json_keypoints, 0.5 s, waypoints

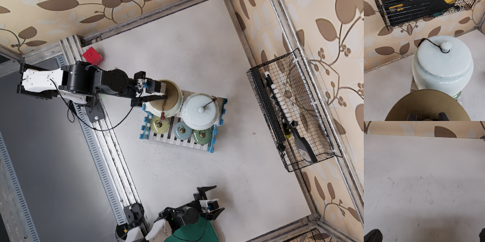R 371 -302 85, 92 -7 -39, -5 -100 6, 90. L 320 142 441, 78 -40 -49, -46 -89 0, 18. Camera 326 3 1296, 2 5 -100, 93 -36 0
{"right": {"points": [260.3, -292.9, 131.2, 373.4, -246.5, 81.3, 367.8, -356.6, 88.5]}, "left": {"points": [226.4, 190.1, 499.7, 310.7, 124.8, 441.4, 328.4, 159.0, 441.4]}}

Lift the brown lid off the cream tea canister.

{"right": {"points": [260.3, -292.9, 131.2, 373.4, -246.5, 81.3, 367.9, -356.5, 88.5]}, "left": {"points": [225.1, 190.4, 482.5, 313.5, 133.6, 423.6, 322.6, 151.4, 423.7]}}
